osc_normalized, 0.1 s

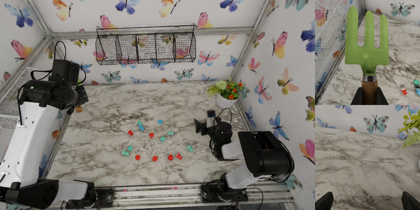R 353 -274 90, 94 19 -28, 21 -98 5, 93. L 312 318 347, 59 32 -74, 40 -91 -8, 21. Camera -101 -6 808, 62 -1 -78, -4 -100 -1

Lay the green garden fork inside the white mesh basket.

[0.000, 0.000, 0.000, 0.000, 0.000, 0.000, -1.00, -0.015, 0.014, 0.020, 0.011, 0.003, -0.015, 1.00]
